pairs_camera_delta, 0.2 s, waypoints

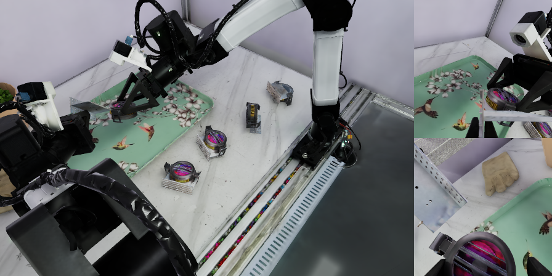R -187 -78 713, -77 64 -6, -36 -36 86, 71. L -251 -44 629, 13 -60 79, 94 -17 -28, 2. Camera 648, 1 -66 -75

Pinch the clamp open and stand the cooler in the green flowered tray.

R: position x=-32 y=-2 z=+33 rotation rx=+10.2 ry=+0.2 rz=+1.3 grip=-41 | L: position x=+9 y=+14 z=+7 rotation rx=-2.9 ry=+3.5 rz=-1.3 grip=-2
